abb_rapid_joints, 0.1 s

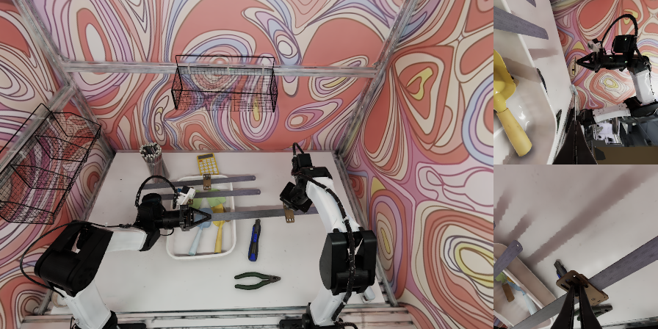R joints 3 101 86 -63 -6 39, 372 -264 146, 20 12 -97, -56 -80 -21, 8. L joints -19 106 41 51 63 -65, 325 29 154, 12 -99 -10, -20 -13 97, 1. Camera -77 -74 910, 64 -4 -76, -3 -100 3
T_ROB_R: MoveAbsJ [3.4,101.0,86.0,-62.8,-6.0,39.5], vmax, fine, tool0;
T_ROB_R: g_MoveTo 8.1;
T_ROB_L: MoveAbsJ [-19.2,106.1,41.3,51.1,63.1,-65.0], vmax, fine, tool0;
T_ROB_L: g_MoveTo 1.4;

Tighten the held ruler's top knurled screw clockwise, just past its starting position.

T_ROB_R: MoveAbsJ [3.5,100.8,86.0,-62.4,-5.9,55.4], vmax, fine, tool0;
T_ROB_R: g_MoveTo 0.0;
T_ROB_L: MoveAbsJ [-19.2,105.8,41.3,51.2,62.4,-65.4], vmax, fine, tool0;
T_ROB_L: g_MoveTo 0.0;
